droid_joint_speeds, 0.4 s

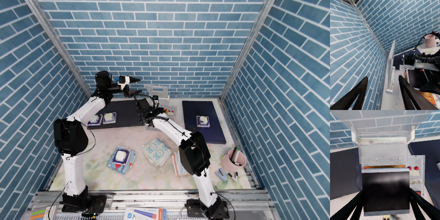R joints 41 123 109 -40 34 36, 473 -24 163, 72 -10 -68, -12 -99 2, 87. L joints -8 128 115 11 70 31, 540 73 329, 21 -98 -1, -86 -18 -48, 66. Camera -30 -91 800, 64 1 -77, 3 -100 1

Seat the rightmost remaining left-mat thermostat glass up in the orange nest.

[-0.01, 0.00, -0.11, 0.16, -0.01, -0.01, 0.50, 0.00, 0.00, 0.00, 0.00, 0.00, 0.00, 0.30]
